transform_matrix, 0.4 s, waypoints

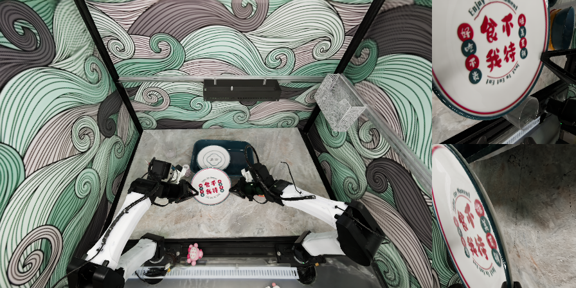R 235 -19 126, 22 74 -64, -19 -61 -77, 4. L 189 149 186, 18 -71 -69, 4 -69 72, 31. Camera -125 53 884, 65 0 -76, 0 -100 0
right matrix: 0.956 -0.191 0.223 0.235 -0.294 -0.610 0.736 -0.019 -0.005 -0.769 -0.639 0.126; gripper: 0.004
left matrix: 0.983 0.037 0.177 0.189 0.153 -0.691 -0.706 0.149 0.097 0.722 -0.686 0.186; gripper: 0.031

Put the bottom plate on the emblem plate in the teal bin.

right matrix: 0.964 -0.183 0.194 0.390 -0.266 -0.610 0.747 -0.021 -0.018 -0.771 -0.637 0.131; gripper: 0.000
left matrix: 0.926 -0.237 0.295 0.227 -0.088 -0.892 -0.443 0.039 0.368 0.384 -0.847 0.188; gripper: 0.032
